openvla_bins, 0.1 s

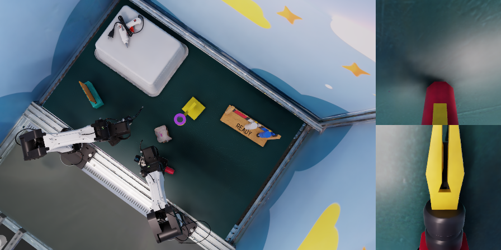R -136 203 1446, 4 8 100, 40 -91 5, 26. L -348 46 1414, -2 8 100, 65 76 -5, 27. Camera 1471, 0 -7 -100

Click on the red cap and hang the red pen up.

128 126 121 129 127 128 0 128 127 121 128 129 127 0
